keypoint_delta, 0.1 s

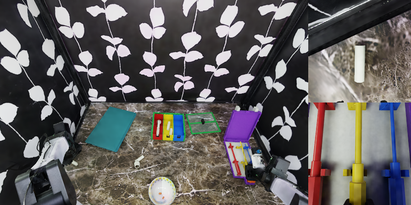R 468 802 307, 5 79 61, 100 0 -7, 14. L -427 748 343, -30 95 13, 42 0 91, 36. Camera 836, -1 72 70, 100 1 0

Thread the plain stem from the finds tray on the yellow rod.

R499502508514515477486515479 L500500500501500504498500496
